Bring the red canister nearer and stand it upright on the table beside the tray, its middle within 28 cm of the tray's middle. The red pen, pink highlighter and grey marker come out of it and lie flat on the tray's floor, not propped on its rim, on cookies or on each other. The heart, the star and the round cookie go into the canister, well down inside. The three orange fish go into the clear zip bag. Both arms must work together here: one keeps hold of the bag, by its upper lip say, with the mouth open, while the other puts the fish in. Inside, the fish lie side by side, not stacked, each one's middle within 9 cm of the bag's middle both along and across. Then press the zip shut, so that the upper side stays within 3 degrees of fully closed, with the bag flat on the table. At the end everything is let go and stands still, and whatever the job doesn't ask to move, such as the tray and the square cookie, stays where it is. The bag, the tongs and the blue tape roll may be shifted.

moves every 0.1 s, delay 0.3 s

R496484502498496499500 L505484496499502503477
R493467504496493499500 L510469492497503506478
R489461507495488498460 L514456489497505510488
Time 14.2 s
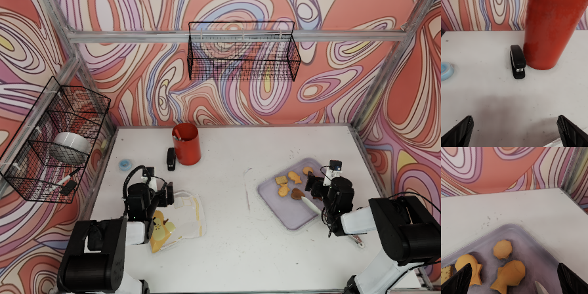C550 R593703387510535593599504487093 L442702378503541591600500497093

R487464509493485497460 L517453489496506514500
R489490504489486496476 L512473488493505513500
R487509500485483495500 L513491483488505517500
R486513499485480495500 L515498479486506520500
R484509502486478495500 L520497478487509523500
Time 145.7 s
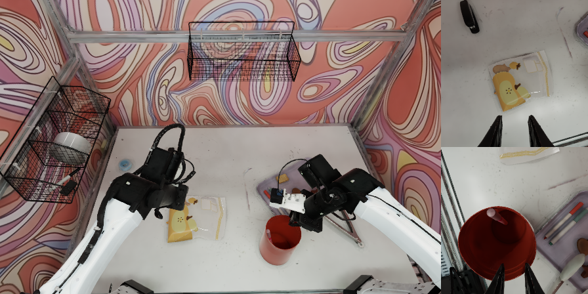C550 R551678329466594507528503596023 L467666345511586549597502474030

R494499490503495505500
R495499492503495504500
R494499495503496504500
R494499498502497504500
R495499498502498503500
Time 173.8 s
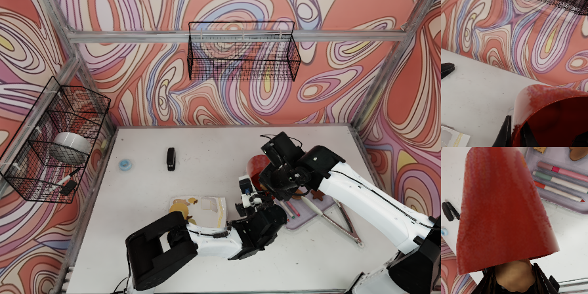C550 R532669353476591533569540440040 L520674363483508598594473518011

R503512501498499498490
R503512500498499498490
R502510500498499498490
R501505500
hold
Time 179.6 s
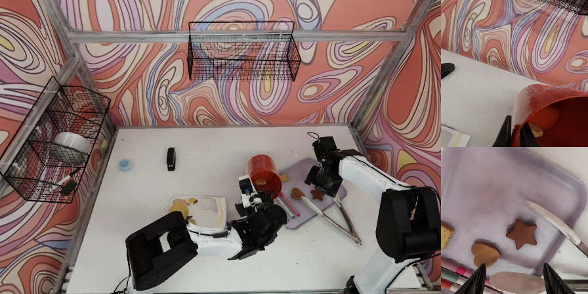C550 R587705372511597521582503443062 L520674363483508598594473518011

R506504501498501497500
R506504500
R506504500
R505503500
R505502500
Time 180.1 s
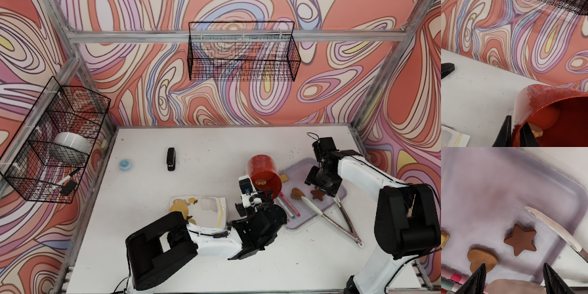C550 R588707373512597521583502444062 L520674363483508598594473518011

R503500501
R502498501
R500498502
R500498501
hold
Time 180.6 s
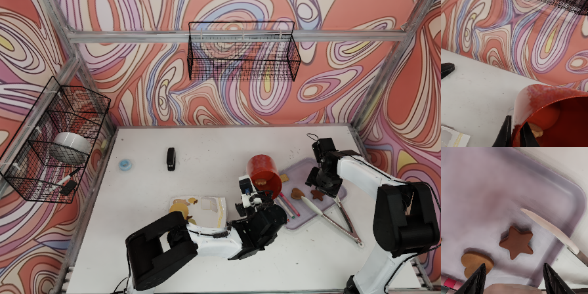C550 R589708373514597519582499443062 L520674363483508598594473518011

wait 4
R501509501
R503517502501499501500
R503518501
R502522500
R499521501
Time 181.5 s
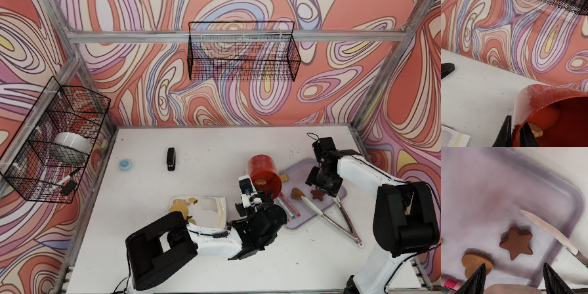C550 R590709374515597520582499443062 L520674363483508598594473518011

R498520501
R498516500
R499514500
R499513500
R498515499
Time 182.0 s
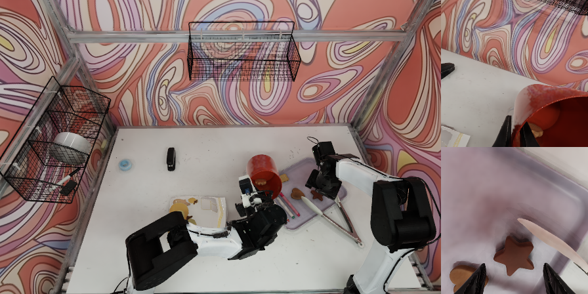C550 R591715374515597519582499443062 L520674363483508598594473518011

R498517498
R498517498
R498514497
R498510497
R498507497
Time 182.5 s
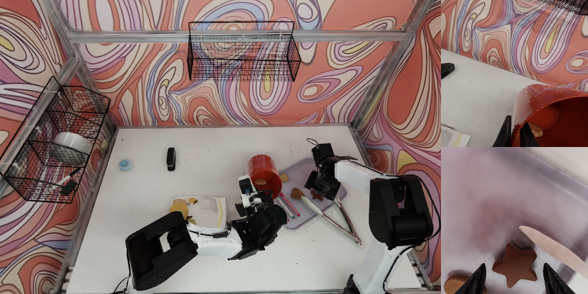C550 R591718375515597520582499443062 L520674363483508598594473518011

R498507497
R498507496
R498507496
R497506496
R498504498
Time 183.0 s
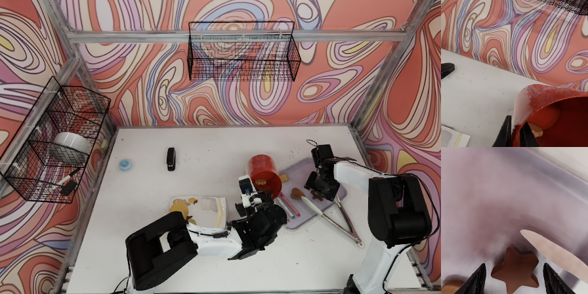C550 R592719375515597521582499443062 L520674363483508598594473518011

R498502499
hold
hold
hold
hold
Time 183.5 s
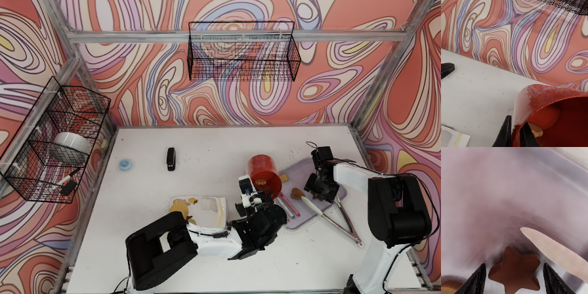C550 R591720374514597520582500443062 L520674363483508598594473518011

R500500500499500499492
R500500500499500499492
R500500500500500499484
R500498500500500499484
R500498500500500499484
R501499500500500499484
R501498501500500499492
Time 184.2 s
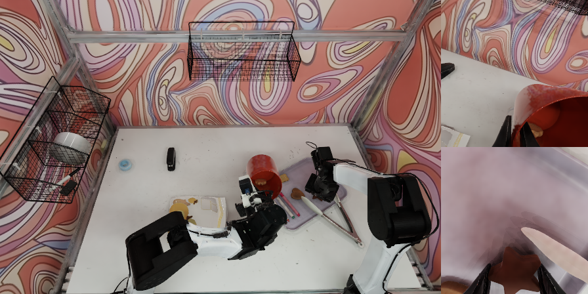C550 R591721374514597520582500443050 L520674363483508598594473518011

R501498501500500499492
R501498501500500500492
R501498501
R501480501
R500462501
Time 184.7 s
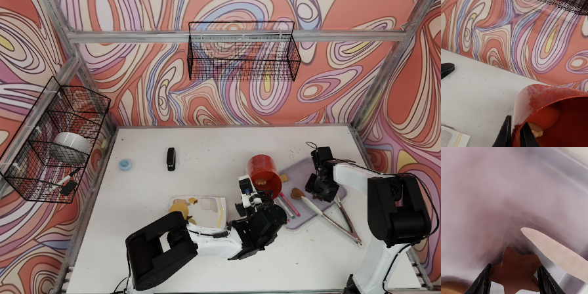C550 R591721374514597520582500443050 L520674363483508598594473518011

R497447500
R495437495503500502490
R487436483503501505490
R478440472502502508490
R469445465501502512490
R464447463502503514490
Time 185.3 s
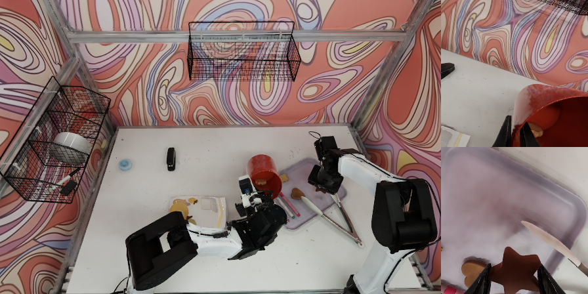C550 R591704375514597522582501443050 L520674363483508598594473518011

R463448462502504516490
R463448462502504516490
R463447463502504517490
R464448462502504517490
R461450463502504516490
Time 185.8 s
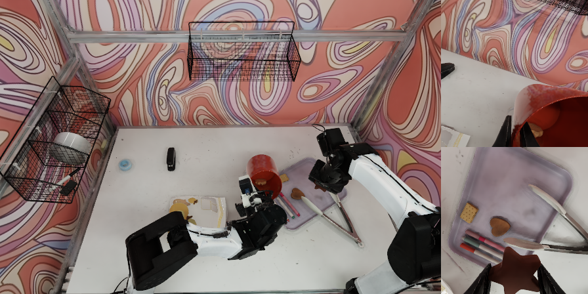C550 R579684363502597525581513443050 L520674363483508598594473518011

R459452464502504516490
R457461471501504514490
R457470477500505512490
R464479484499505510490
R464486491499505508490
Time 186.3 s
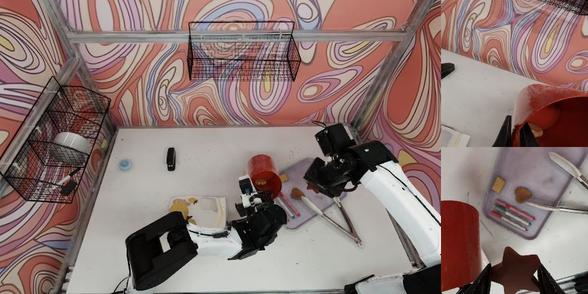C550 R564665351487594530577529443050 L520674363483508598594473518011

R465492497499505507490
R465495499500504505490
R476496501501504504490
R481494503502504504490
R483494505503504504490
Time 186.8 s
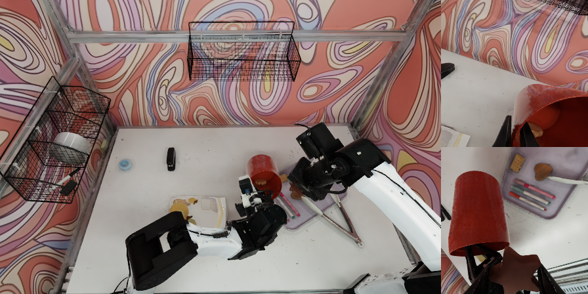C550 R549660347480594529574533442050 L520674363483508598594473518011

R481494506503503504490
R481495506503502504490
R484494506503502504490
R485494505503502504490
R486493505503502504490
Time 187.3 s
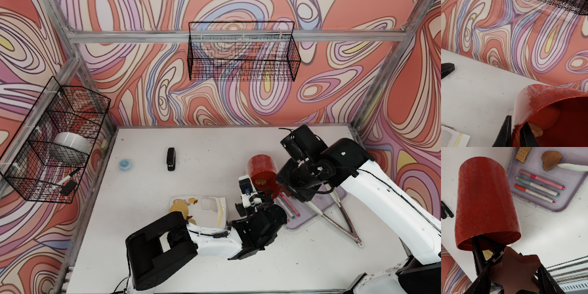C550 R543660347480594529572534440050 L520674363483508598594473518011

R486494505503501503490
R486494506503501503490
R489495505503501503490
R492495504503501503490
R495494504503501503490
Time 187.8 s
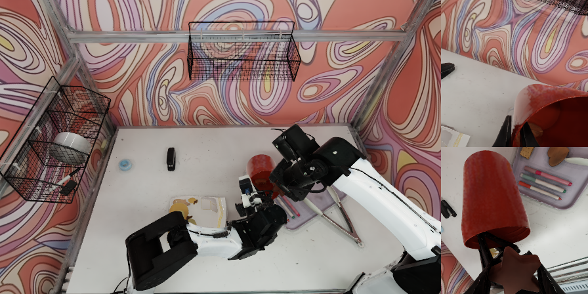C550 R539660347480593529572534439050 L520674363483508598594473518011

R495494504503501503490
R495494503502500503490
R495494503502500503490
R495495503502500503490
R496497502
R497498500
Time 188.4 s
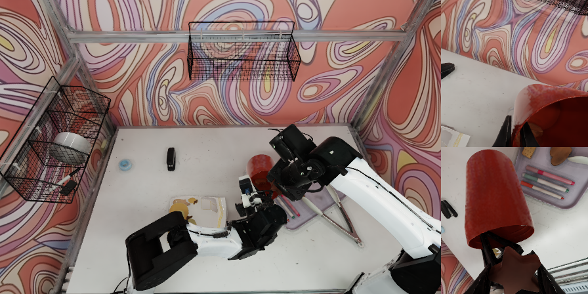C550 R538659348480593530571535439049 L520674363483508598594473518011

R498499499
hold
hold
hold
R497510503
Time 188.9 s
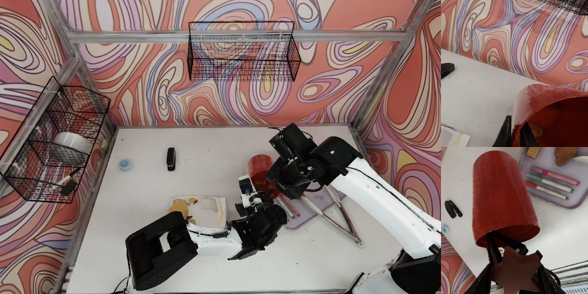C550 R537659349478592532570538440049 L520674363483508598594473518011

R495519506
R496520506
R496522506
R496520507
R496522507
R498518505
R498516505
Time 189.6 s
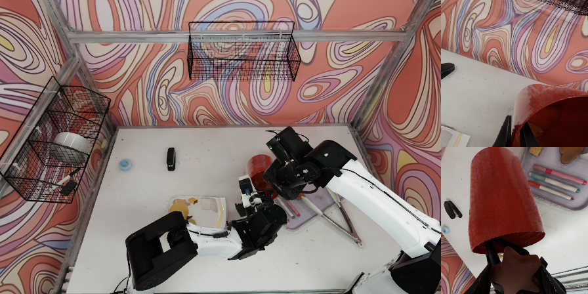C550 R535663350477592533570539440049 L520674363483508598594473518011

R498516504
R499517503
R499518503
R500518503
R500518503
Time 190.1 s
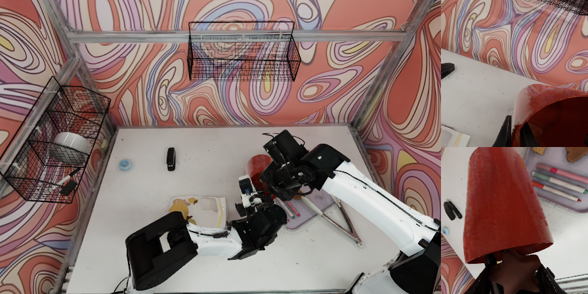C550 R533667352476591533570540440049 L520674363483508598594473518011

R500516502
R501513501
R502511500
R502510500
R503510499498500498490
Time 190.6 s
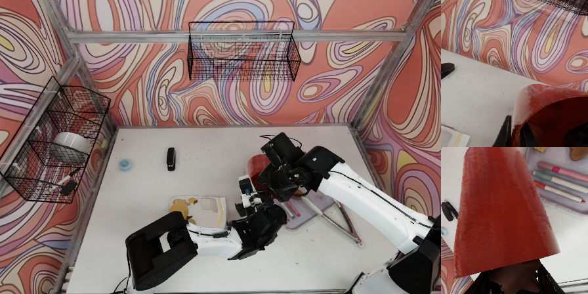C550 R532670353476591533570540440049 L520674363483508598594473518011

R503510499498500498490
R503509499
R502505500
R501502500
hold
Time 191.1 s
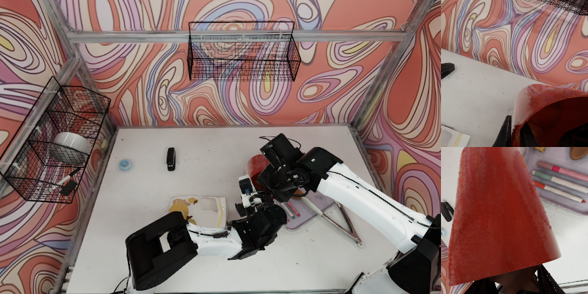C550 R533672353477592532570538440049 L520674363483508598594473518011

hold
R501500501500500499514
R501500501500500500506
hold
hold
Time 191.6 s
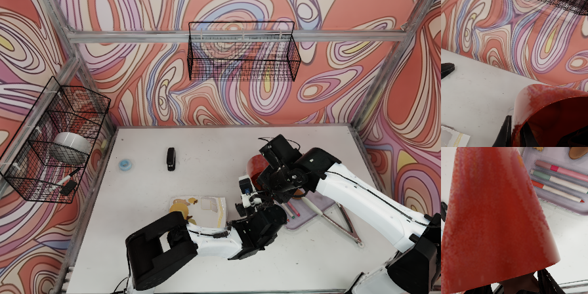C550 R533672353477592532570538440052 L520674363483508598594473518011

hold
hold
hold
hold
hold
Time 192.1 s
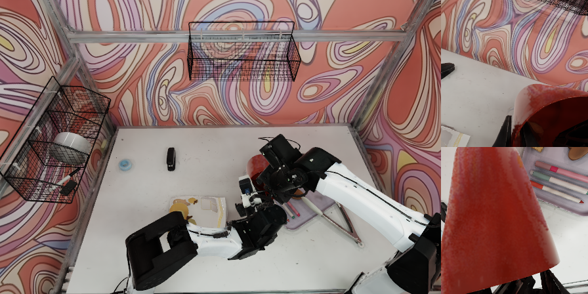C550 R533672353478592532570538440055 L520674363483508598594473518011

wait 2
R504484494
R508469489
R519458484
R528453481
R542467481
R548480483
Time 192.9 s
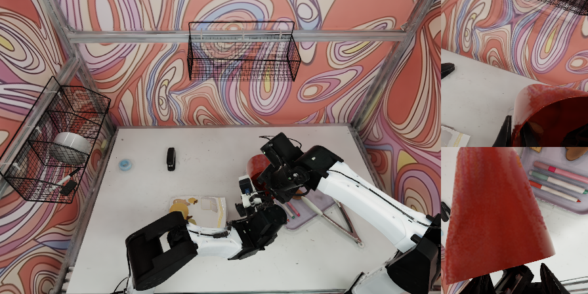C550 R534667352477592532570538440055 L520674363483508598594473518011

R549491486
R545505489497495497508
R541513493496492496508
R534515496496490496500
R524521502496487495500
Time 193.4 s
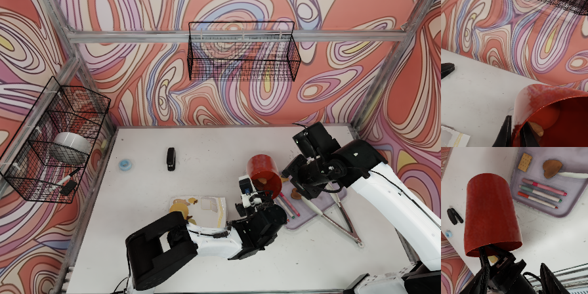C550 R552659349478592534568539438058 L520674363483508598594473518011

R516526507496484494500
R512531511495483494500
R508536517494482494500
R506537520495482493500
R504535520496482494500
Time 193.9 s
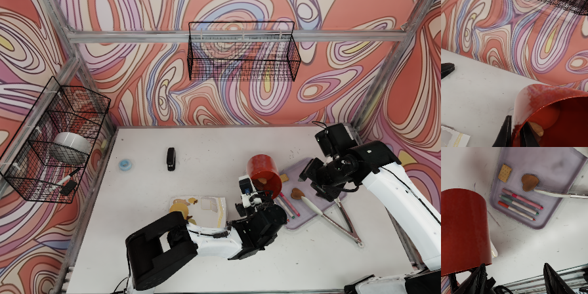C550 R564668352482595525577529443063 L520674363483508598594473518011

R504535521496483494500
R505536521496483493500
R505535521496484493500
R506535521496484493500
R508534522497484493500
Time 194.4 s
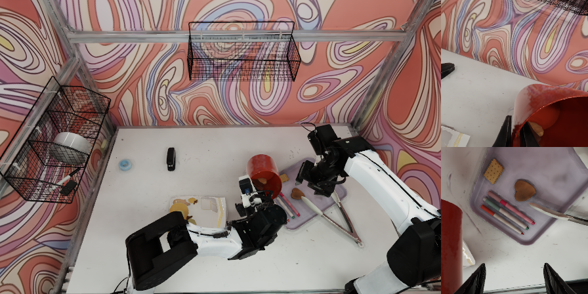C550 R567684359487598512589517457063 L520674363483508598594473518011

R508530523498485493500
R506518520500489494500
R505512518500490495500
R505509516500491495500
R505511515500492495500
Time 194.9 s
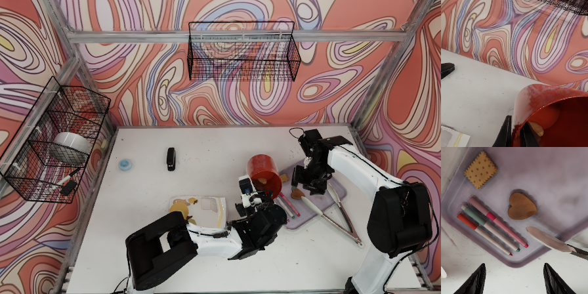C550 R569700366493600502596507473063 L520674363483508598594473518011

R505512511499494496500
R504509509499495496500
R504506509500496497500
R504504509500496497500
R504504508500496497500
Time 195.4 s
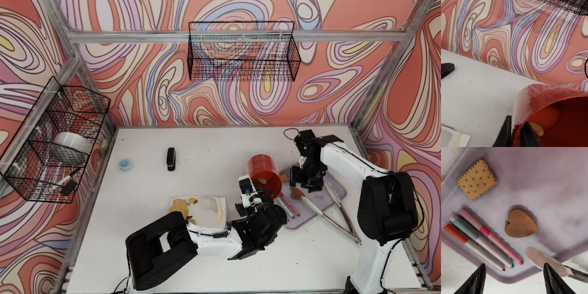C550 R570705370497600499598503482063 L520674363483508598594473518011

R503505508499497497500
R503505507499497497500
R503502505499498497500
R502500503
R502498502
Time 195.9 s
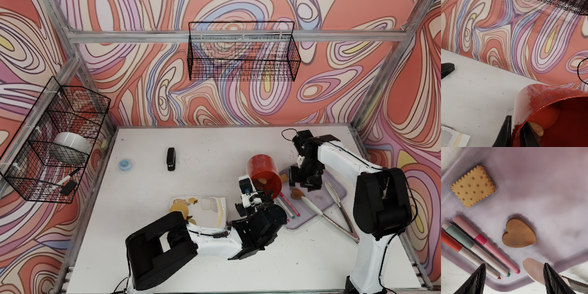C550 R571708373499600499599501486063 L520674363483508598594473518011

R502497502
R501497502
R501498502
hold
R501500497
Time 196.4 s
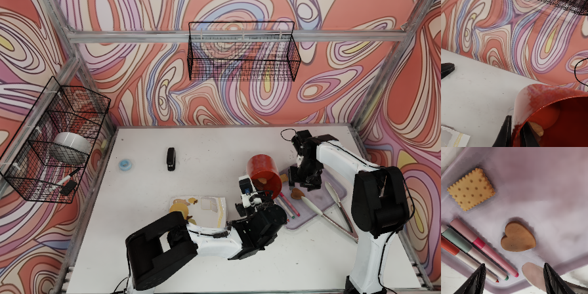C550 R571708374500600499599500487063 L520674363483508598594473518011

R501500496
R500500497
hold
hold
hold
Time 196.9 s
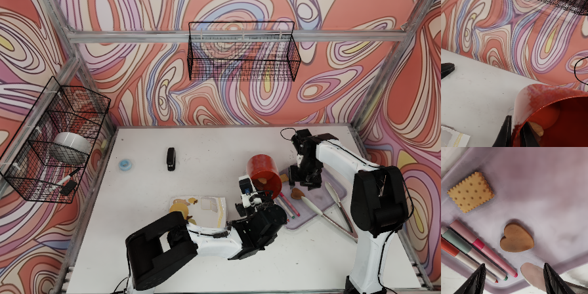C550 R572708374501600498599499487063 L520674363483508598594473518011

hold
R501508500501505501505
R502516500501509501505
R502523499500509501500
R503524499500508501500
R502522501501507501500
R502517501501506501500
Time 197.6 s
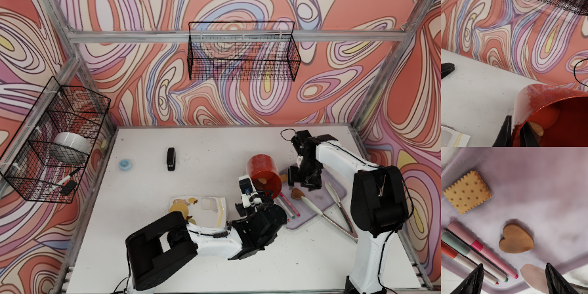C550 R572711373501600498599498483067 L520674363483508598594473518011

R501514502501504501500
R501513502501503501500
R502515500
R502516499
R502516499
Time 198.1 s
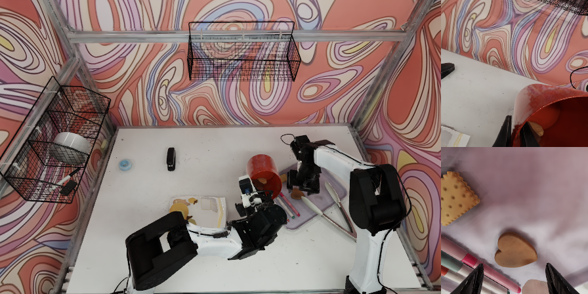C550 R572716373501600498598499479067 L520674363483508598594473518011

R502513499
R502510499
R502507499
R502506499
R502506498
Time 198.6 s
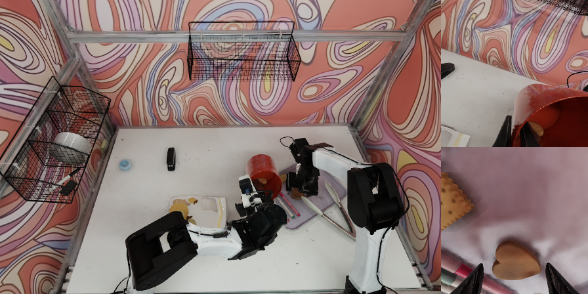C550 R572719373501600498598499479067 L520674363483508598594473518011

R502506498
R502505498
R500503499
hold
hold
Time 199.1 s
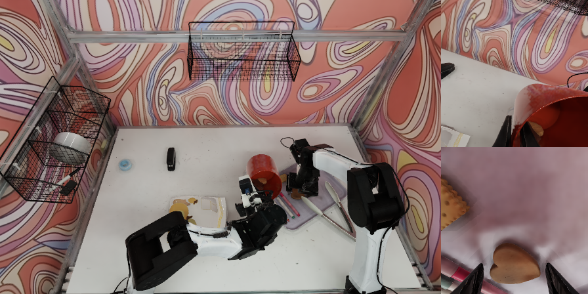C550 R573720373501600498597499478067 L520674363483508598594473518011

hold
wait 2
R500500499500500500492
R500501499500500500492
R500500500500500500484
R499499501500500500484
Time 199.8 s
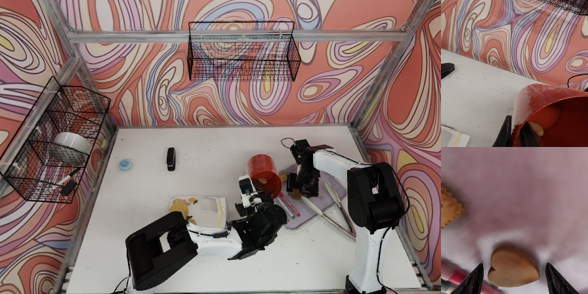C550 R573720373501600499597499477064 L520674363483508598594473518011

R500499501500500500484
R500499501500500500484
R500499501500500500492
R500499501500500500492
R500499501500500500492
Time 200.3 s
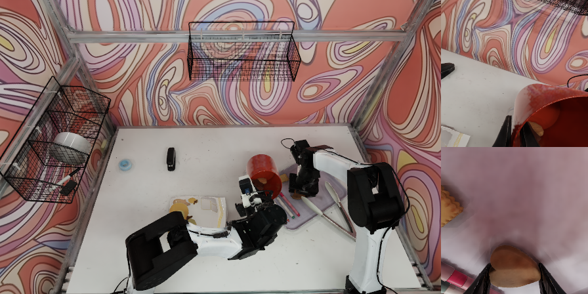C550 R573721373501600498597499477050 L520674363483508598594473518011

hold
R500481501
R500462501
R498446498501501501490
R498436493502502502490
R495430479505507504490
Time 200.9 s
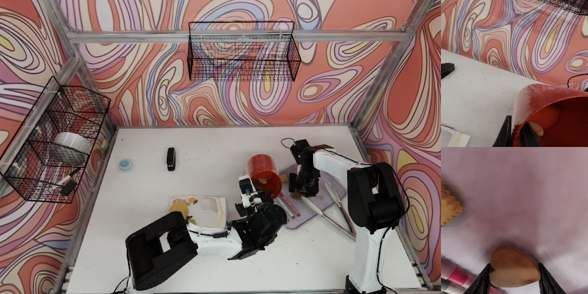C550 R573718373501600498597498477050 L520674363483508598594473518011

R491427470507511507490
R488429462508514509490
R486435457508516511490
R484442455507517512490
R484444457506518512490
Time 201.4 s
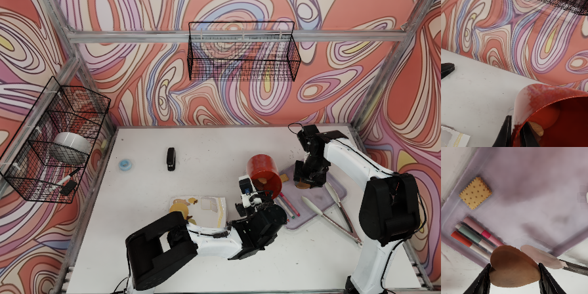C550 R571694370495600507594506468050 L520674363483508598594473518011

R482444459507518512490
R481445460507518512490
R472449466508517511490
R464452473508517511490
R457465484507514508490
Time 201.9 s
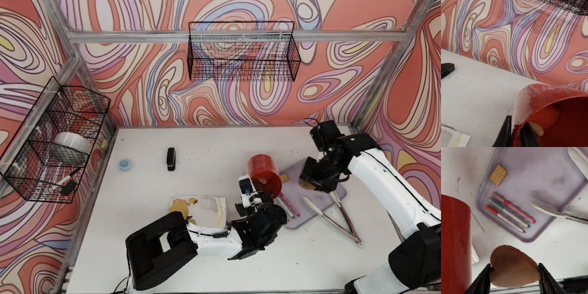C550 R565672355484597519584524451050 L520674363483508598594473518011

R462478493505513506490
R470487500504511503490
R483492505504509502490
R485493507504507501490
R486492507505505501490
